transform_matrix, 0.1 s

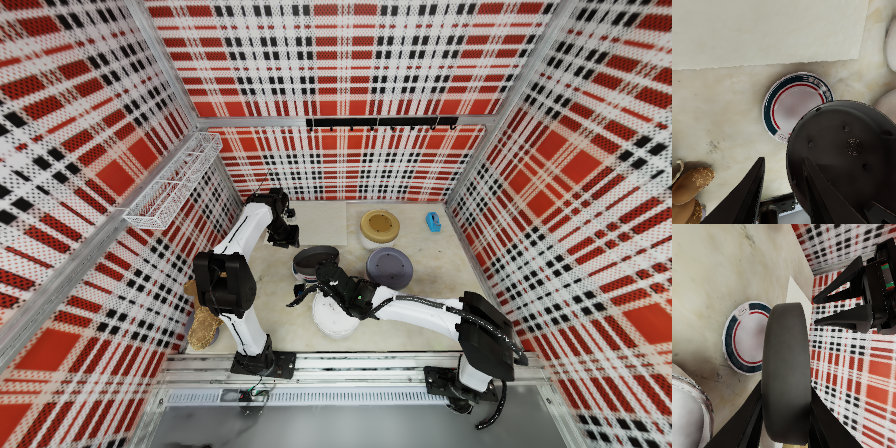R 271 150 157, 67 52 -53, 52 18 84, 35. L 361 268 156, 8 -19 -98, -1 -98 19, 41. Camera -49 62 796, 64 6 -77, 8 -100 -1
right matrix: -0.531 0.520 0.669 0.271 0.834 0.180 0.521 0.150 0.150 0.835 -0.529 0.157; gripper: 0.035
left matrix: 0.997 -0.014 0.075 0.361 0.001 -0.981 -0.193 0.268 0.076 0.193 -0.978 0.156; gripper: 0.041

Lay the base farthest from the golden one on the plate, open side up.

right matrix: -0.528 0.488 0.695 0.276 0.837 0.164 0.521 0.156 0.140 0.857 -0.496 0.159; gripper: 0.000
left matrix: 0.997 -0.013 0.081 0.362 0.002 -0.983 -0.183 0.269 0.082 0.183 -0.980 0.154; gripper: 0.040
